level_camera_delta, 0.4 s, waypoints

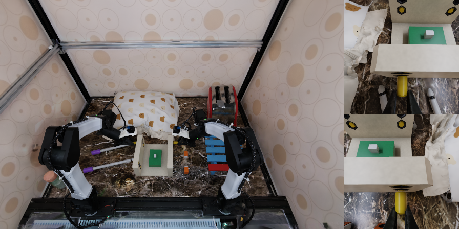R 41 779 454, -70 71 0, 1 1 100, 14. L -220 782 455, 70 71 -2, -2 -1 -100, 14. Camera 866, 0 76 64, 100 0 0

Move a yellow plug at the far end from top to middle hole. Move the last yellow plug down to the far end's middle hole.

R498502500500500500494 L502498502499499500493
